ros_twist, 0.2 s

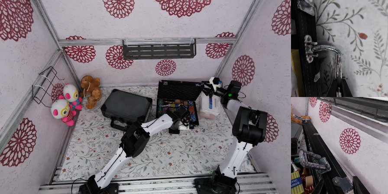R 533 -337 228, 66 75 -8, 73 -61 31, 42. L 336 -158 16, 21 -29 -93, -95 16 -27, 10. Camera -95 71 868, 65 -3 -76, -5 -100 0

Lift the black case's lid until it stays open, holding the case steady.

right_twist: {linear: {x: 0.127, y: -0.014, z: -0.016}, angular: {x: 0.46, y: 0.50, z: -0.05}}
right_gripper: {position: 0.042}
left_twist: {linear: {x: 0.000, y: 0.001, z: -0.003}, angular: {x: 0.00, y: 0.00, z: 0.00}}
left_gripper: {position: 0.000}
